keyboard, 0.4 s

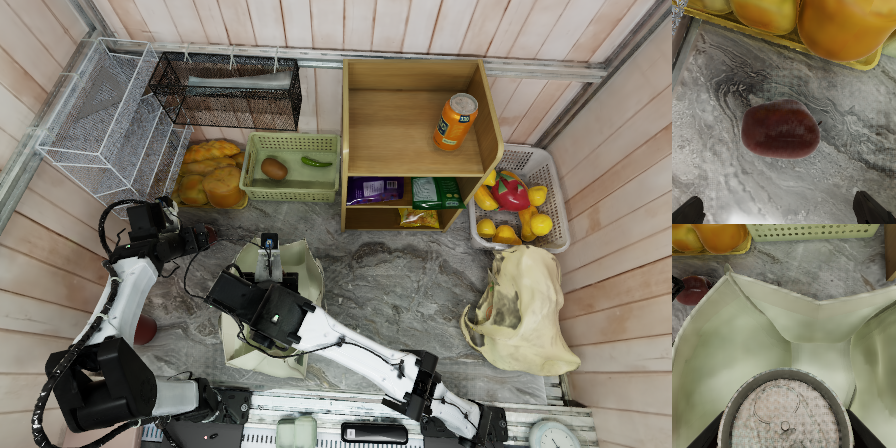R -142 694 196, -16 80 57, 99 16 5, 66. L -389 807 332, -5 87 50, 97 -8 24, 92. Camera 930, 0 91 42, 100 0 0

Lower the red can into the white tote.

R> a1 f43 w3 k3 e1 l4 x41
